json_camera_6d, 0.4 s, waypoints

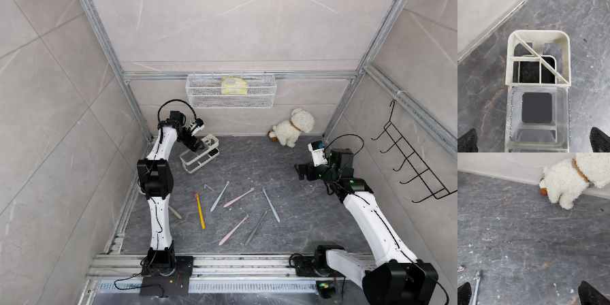R 331 50 789, -21 -22 95, 97 -19 16, 95. L -173 -54 995, 41 21 89, 69 56 -46, 95. Camera 877, -1 -65 -76
{"right": {"position": [0.331, 0.050, 0.789], "rotation": [-0.149, -0.955, -0.256, 0.967, -0.194, 0.163], "gripper": 0.095}, "left": {"position": [-0.173, -0.054, 0.995], "rotation": [0.592, -0.802, -0.079, 0.694, 0.558, -0.456], "gripper": 0.095}}

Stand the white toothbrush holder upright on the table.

{"right": {"position": [0.331, 0.050, 0.789], "rotation": [-0.149, -0.955, -0.255, 0.967, -0.194, 0.163], "gripper": 0.095}, "left": {"position": [-0.170, -0.011, 1.043], "rotation": [0.594, -0.800, -0.086, 0.682, 0.557, -0.474], "gripper": 0.095}}
